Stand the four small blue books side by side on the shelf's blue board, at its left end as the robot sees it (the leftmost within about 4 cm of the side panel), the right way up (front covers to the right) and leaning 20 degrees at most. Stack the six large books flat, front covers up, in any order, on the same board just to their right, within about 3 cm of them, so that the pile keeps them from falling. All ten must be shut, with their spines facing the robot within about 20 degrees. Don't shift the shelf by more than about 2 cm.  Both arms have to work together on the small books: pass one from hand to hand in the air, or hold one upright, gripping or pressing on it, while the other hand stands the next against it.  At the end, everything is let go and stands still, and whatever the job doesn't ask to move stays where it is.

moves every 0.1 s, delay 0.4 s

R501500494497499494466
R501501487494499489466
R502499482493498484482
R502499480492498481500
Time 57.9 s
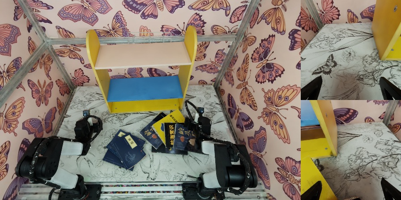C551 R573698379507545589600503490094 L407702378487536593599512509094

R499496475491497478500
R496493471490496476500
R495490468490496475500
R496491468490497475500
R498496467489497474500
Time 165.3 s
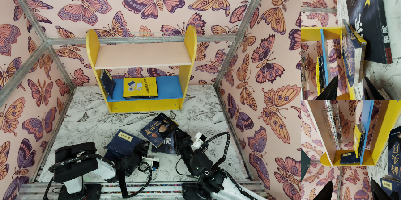C551 R532673338460501592500600498059 L497705338552532579479595475042

L501499503
L500499502
hold
hold
hold
hold
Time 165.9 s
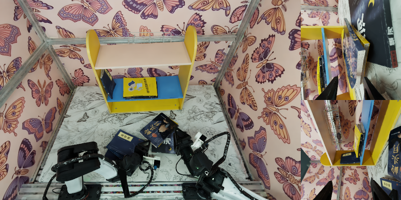C551 R532673338460501592500600498059 L498705339551531580481595476042

L502504501500498499500
L505507503500496498500
L508511503500496498500
L508512502500496498500
L509512501500497498500
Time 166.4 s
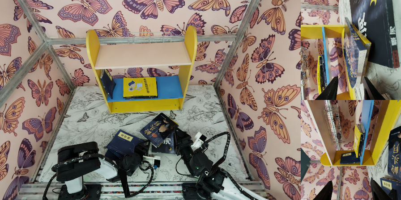C551 R532673338460501592500600498059 L498705339550530581482595476042

L511515499
L507513498
L503505499
L501499499500500500500
L501499499500501501500
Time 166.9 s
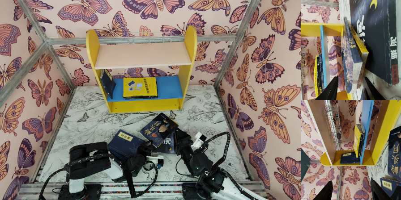C551 R532673338460501592500600498059 L502710340547529583485596475042

L504500502
L506501506
L508502509
L508506510500501503500
L507509511499502504500
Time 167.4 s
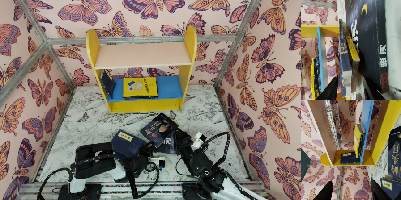C551 R532673338460501592500600498059 L503711340547529583485596475042

L506509512499502505500
L505507513499501505500
L505507514500500505500
L502508511500500505500
L499508507500500505500
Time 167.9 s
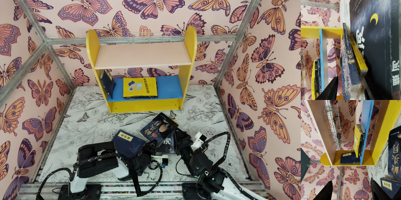C551 R532673338460501592500600498059 L508710343548527583488596475042

L496509503499501505500
L495510501499501505500
L495510501499501505488
L495510501499501505488
L495510501499501505493
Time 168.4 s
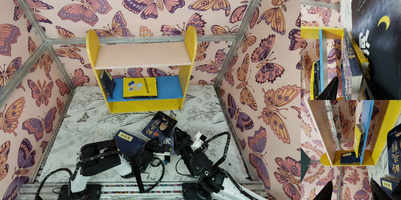C551 R532673338460501592500600498059 L510710346548527584489596476042

L495509501499501505500
L495508501499501505500
L495508501500501505500
L496504501497501507493
L499499501495502509493
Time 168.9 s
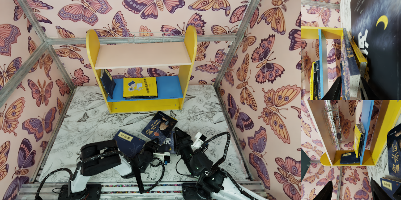C551 R532673338460501592500600498059 L510710346548527584488596475031

L502487502494502507492
L504473504495502504495
L507463508497500500495
L508458509
L509463507499499496480
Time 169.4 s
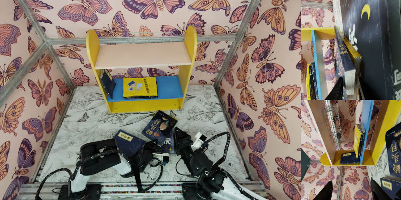C551 R532673338460501592500600498059 L508713346546535581478593472023

L508467505501499494481
L506476502501499495485
L503486500500500497486
L503487500500500497486
L503487500
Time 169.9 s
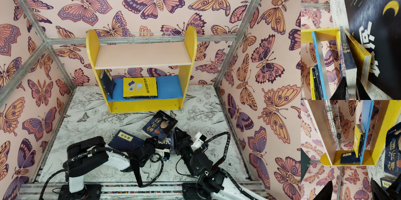C551 R532673338460501592500600498059 L510704349545538580476592469015

L503487500
L503489500
L503491500
L502495500
L502497499
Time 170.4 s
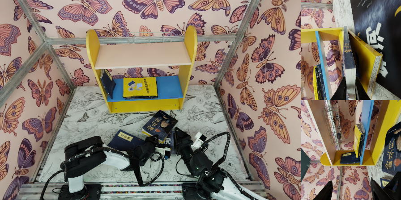C551 R532673338460501592500600498059 L510703349545539580476592469015

L502498499
L502498500
L501498501
L501498500
L501498500
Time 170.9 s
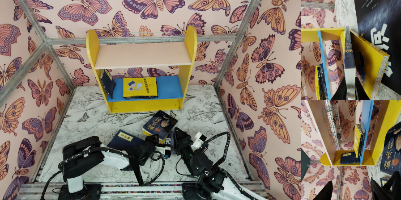C551 R532673338460501592500600498059 L510701350546538581478593469014

L501498500
L501498501
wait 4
L504491496501507499490
L508483492503515499490
L512476488504522498490
L513476484505526499490
L508473486506524497490
L502467489507521495490
L497463492508519493490
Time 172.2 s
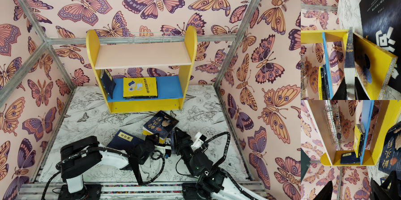C551 R532673338460501592500600498059 L512698348553537576478593471013

L496461493509518492490
R505494501501503503500 L489458492510519491490
R509489503503506506500 L482456491510521490490
R512485503504507508500 L480456491511520489490
R499489503503505507494 L478456492511520489490
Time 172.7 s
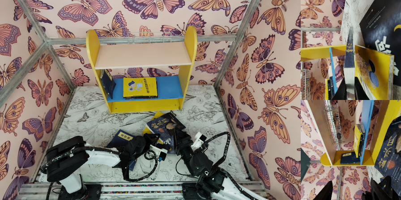C551 R532673338460501592500600498059 L511691345571535562473594478013

R485497503502502505494 L476459490512520489490
R476502503500500503500 L476463489511520490490
R473503502501499503500 L472467488512519491490
R475501502502500505500 L469470487513519491490
R478498501502501506500 L471477486512518493490
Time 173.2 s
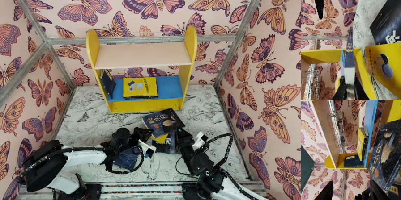C551 R531671339465498594496600500054 L500679345583525549480597486013

R481497501502501506500 L471486494511511495490
R484494501503502506500 L472492501510505496490
R491489500503502507500 L479495501509503497490
R489488500503501507500 L477497505508500498490
R488488500503501506500 L476495507509498498490
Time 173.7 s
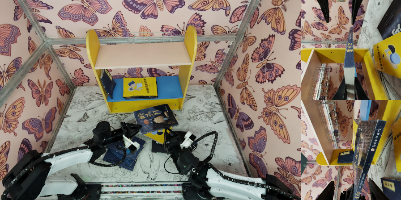C551 R519677341462504592502600497054 L486671347591515539487599493013

R487492500502500504500 L477494507509498498490
R484496500 L486493502508499498490
R484498499501499502500 L496491497508502498490
R483498499 L501491494508504499490
R485497499501499501500 L501492494508503499490
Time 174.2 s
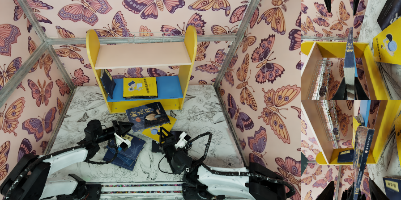C551 R513678341463502593500600498054 L475674352588514545488599493013

R488497499 L500493495508503499490
R490497499 L500493496507502499490
R491498498500500501500 L500493497507502499490
R491499498500499500500 L500494498505501499490
R490499498 L499496499503500500490
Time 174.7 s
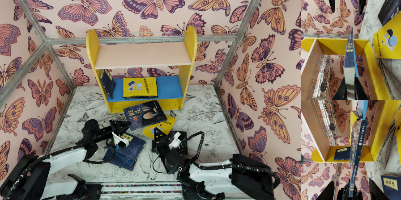C551 R508680342461503592501600498054 L474673352589512545489599495013

R491501498
R494501498
R497498498 L500503501
R498497498 L500504501
R498497498 L500504501
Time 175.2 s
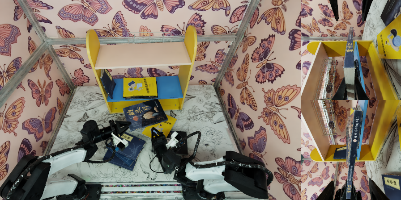C551 R505681342461503592502600497054 L474671350590508543490599502013

R498498498 L500504501
R499498498 L500504501
R499499499 L500504501
L500504501
L500503501
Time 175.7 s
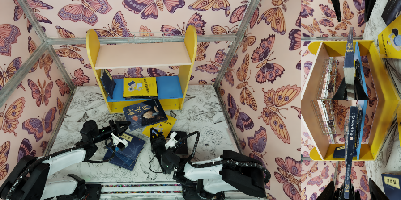C551 R504680342460503592501600498054 L474670350590508544490599502013

L500504501
L500503501
L500502501
hold
hold
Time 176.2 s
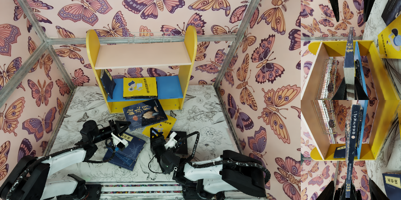C551 R504680342461503592501600498054 L474671350590509544490599501013

hold
hold
R493502510499497503485
R488503519498495506485
R487502520497494507493
R489498519498495507500
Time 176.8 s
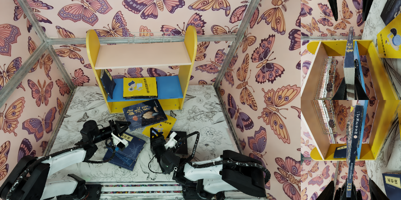C551 R504680342461503592501600498054 L474671351589509544489599501013

R490495515499495507500
R491497515500497505500
R494499514500498504500
R497497512500499504500
R499495511500500504500
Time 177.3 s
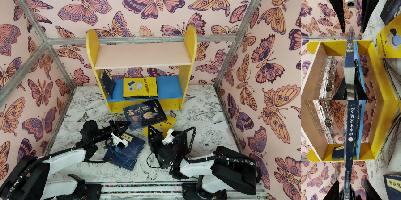C551 R500681348458504591499600495039 L474671351589509544489599500013

R500495511500501504500
R500497511500501503500
R501499512
R501498508500500503486
R500497505500500503486
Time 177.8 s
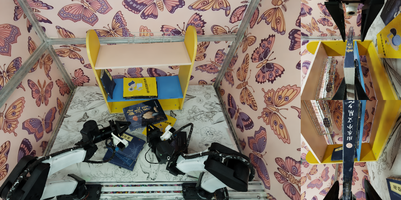C551 R498681353458503591498600495039 L474671351589509544489599500013

R500497503500500503492
R500497503500500503500
R501498502500500503500
R501498502500499503500
R501498502500500503490
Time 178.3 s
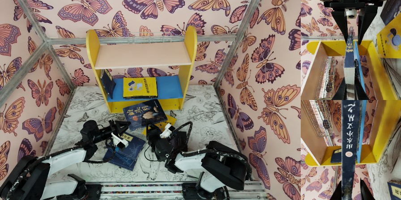C551 R498682355460504591498600495026 L474671351589509544489599500013

R501499502500500502490
R501500501500500501494
hold
hold
hold
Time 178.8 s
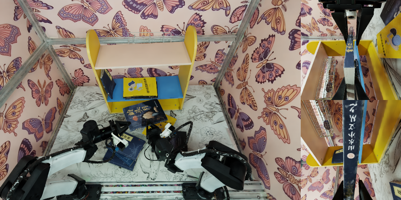C551 R498681355460503591495600495016 L474671351589510544489599500013

R500501500500500500493
R500501499500500500493
hold
hold
hold
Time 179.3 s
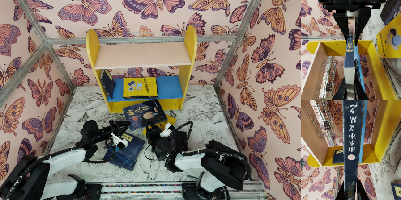C551 R498681356459502591494600495013 L474672351589510544489599500013

R500501500500500499487
hold
hold
hold
hold
hold
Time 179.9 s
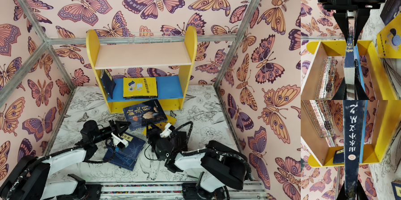C551 R498681356459502591494600495013 L474672351589510544489599500013

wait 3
L500500500500500499526
L500500500500500499526
L500500500500500500520
R501497499 L500505500
R501497499 L500505500
R501497499 L500505500
R501497500 L493507486495505501500
R501497500 L485509473492510500500
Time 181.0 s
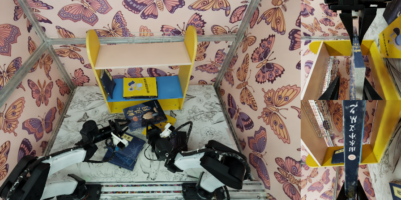C551 R498682356459503591496600494013 L474670351589507544491600502037

R501497500 L486509474492510500500
R507499502500504500490 L477507480490503498500
R514501504500508498490 L470506488487497496500
R516500505500510499490 L465509492485493495500
R507493512500514499490 L471513496481493493522
R496486518501517499490 L478518499476493491522
R486480524502520499490 L482521502472493490512
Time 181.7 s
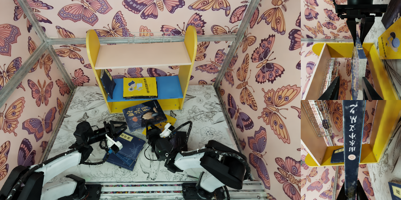C551 R499683356460505592498600494013 L466668346591506542494600500037

R480479526502520498490 L483519502472492489500
R479482520501516499490 L487517502475493489500
R482486516500512499490 L489518502477494491500
R484490511500508500490 L491518502480495492500
R485493508500505500490 L492516502483495494500
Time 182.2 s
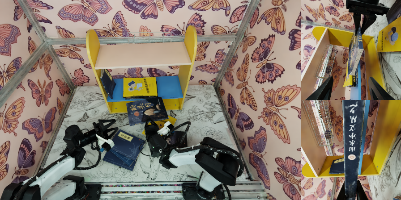C551 R497679363479504598500600496013 L456667348586504551506598482059

R485495506500503500490 L493515502485495495500
R488496504 L491516503484494494500
R491496502 L489516504482493493500
R494498500 L488516504481493492500
R494498500 L491516502485494495500
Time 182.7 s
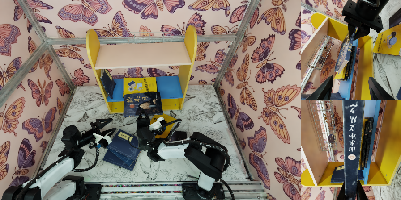C551 R491675368489503599500600497013 L453668349584504554517593467059

R494498500 L491515502487494496500
R494498500 L491515502488494497500
R494498500 L490515503489494497500
R496499500 L492515502490495498500
L495514500492497499500
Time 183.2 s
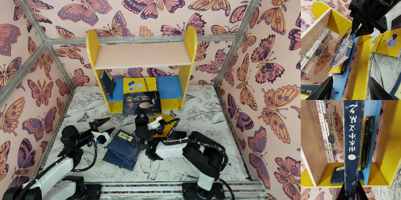C551 R491674368490503599501600497013 L451668351581505558525587457059

L496514499493497500500
L496514499494498500500
L496513499494498500500
L497512499495498500500
L499508499496499500500
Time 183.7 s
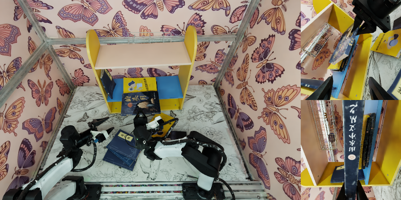C551 R489674368490503599500600497013 L449669352580506560529584454059

L500504500
hold
hold
hold
hold
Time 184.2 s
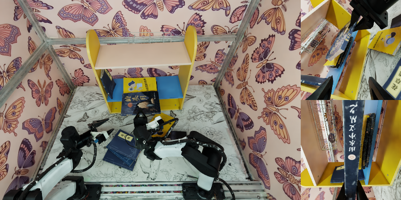C551 R489674368490503599500600497013 L448672351579509561530581450059

R497500509500499500490 L498500501496498496500
R494501518500497500490 L495500503492496492500
R492502525500496499490 L493501504489495489500
R492503529500495499490 L491500505487494488500
R494504536500496499490 L489499506487493487500
R495504541500497499490 L489499506487492487500
R496503538 L490500505489493489500
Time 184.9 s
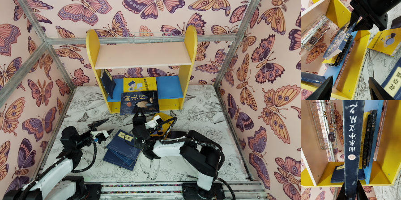C551 R487674371488503599500600497013 L447673352577509563536575445059

R499502539 L490500505489493489500
R499500540500499500490 L488501505488493488500
R499499536 L490501504489494489500
R502501536501501501490 L489501505488493488500
R504503534502502502490 L488502505486492486500
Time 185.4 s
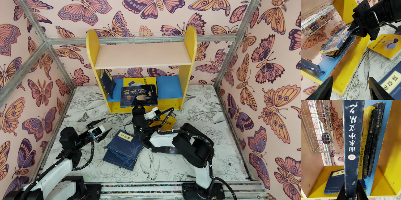C551 R486676386488504599501600496013 L444674354573509568551560438059

R503508525501501501490 L485502506485491484500
R503513515 L484502506484490483500
R503507506 L484502505484490483500
R503502503 L485502505484490483500
R502501503501499500529 L485502505485490482500
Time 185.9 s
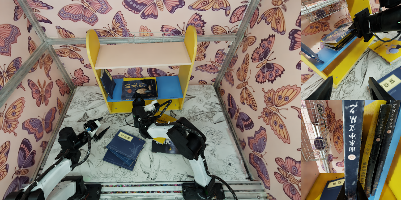C551 R485679400491504600501600496013 L439675356567510573565540435059

R502501503501499500529 L484501506485490482500
R505501494501500500522 L485500505487490483500
R507503488500501500500 L486499504489491484500
R509505483500502499500 L489497504492493487500
R509505485 L492497503495495491500
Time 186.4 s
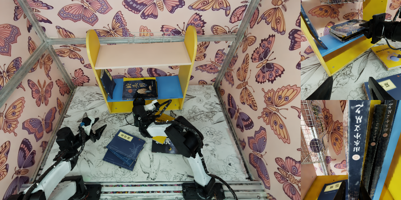C551 R485680400491503600499600497041 L433677358560512579579511439059

R506499483 L494497502497496495500
R505494484500500500500 L495496502499497497500
R506495484 L494495502500497498500
R506495484 L494495502
R505496485500500499500 L495494502501498499500
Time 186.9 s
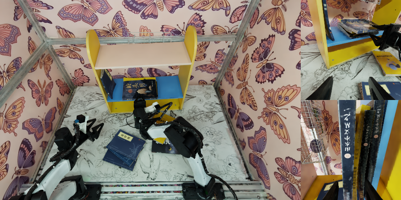C551 R486682398492503600499600497041 L429678359554514583584490447059

R504498484 L495494502
R505498486499499498500 L496494502502498500500
R506497489 L497493502
R507496492 L498493501
R506497493 L499493501503500501500
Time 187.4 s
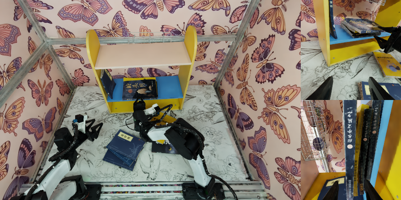C551 R486682394491503600499600497041 L428679359552515584585486449059

R506499493 L499494501503500501500
R504499495 L499494501503500501500
R502499497 L499494501
R501502498 L499494501
R501504499 L500494501
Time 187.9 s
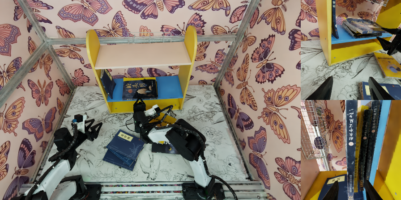C551 R487681392490503599499600497041 L427679359551515585586485451059

R500504499 L500495501
R500502500 L500495501
L500496501
L500497501
L500498501
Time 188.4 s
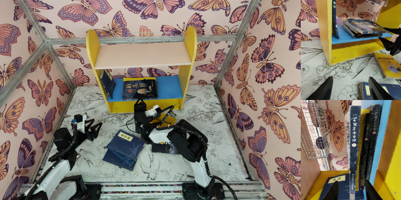C551 R487681391490503599500600497041 L427678359551514585586486451059

hold
hold
hold
hold
R500501500499500501468 L498500500498498495500
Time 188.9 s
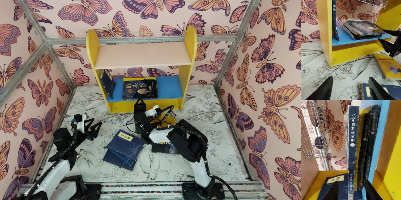C551 R487681391490504599500600496041 L427677359551513585586487451059

R500503500498500501468 L495500501495496490500
R499505500497501501484 L492500501493494485500
R499505499496501501500 L491502501492493482500
R498503499496500501500 L488504500491491479500
R498500499496500501500 L486507499490489478500
R496497500498499502500 L484512498488488476500
